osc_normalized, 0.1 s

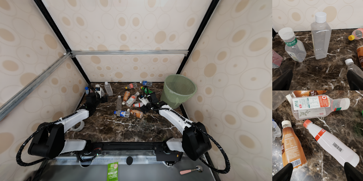R 317 -142 124, 46 34 -82, 68 -72 8, 91. L 417 260 161, 90 -5 -43, -7 -100 -4, 94. Camera -59 -59 799, 64 -1 -77, -1 -100 1

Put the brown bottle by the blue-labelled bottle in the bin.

[-0.012, 0.032, 0.006, -0.009, 0.017, 0.038, -0.90, -0.019, 0.011, 0.019, -0.006, 0.009, -0.001, -1.00]
